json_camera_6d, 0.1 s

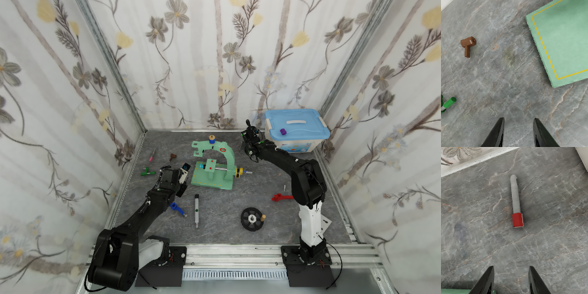R 149 17 1004, -5 3 100, 95 29 4, 35. L -208 172 896, 1 -5 100, 85 53 2, 30. Camera 897, 0 -63 -78
{"right": {"position": [0.149, 0.017, 1.004], "rotation": [0.293, -0.955, 0.044, 0.955, 0.295, 0.035], "gripper": 0.035}, "left": {"position": [-0.208, 0.172, 0.896], "rotation": [0.533, -0.845, -0.051, 0.846, 0.533, 0.016], "gripper": 0.030}}

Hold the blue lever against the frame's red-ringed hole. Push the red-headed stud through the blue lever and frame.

{"right": {"position": [0.151, 0.023, 1.041], "rotation": [0.150, -0.988, -0.043, 0.987, 0.152, -0.047], "gripper": 0.035}, "left": {"position": [-0.218, 0.177, 0.894], "rotation": [0.408, -0.911, 0.055, 0.912, 0.410, 0.022], "gripper": 0.030}}
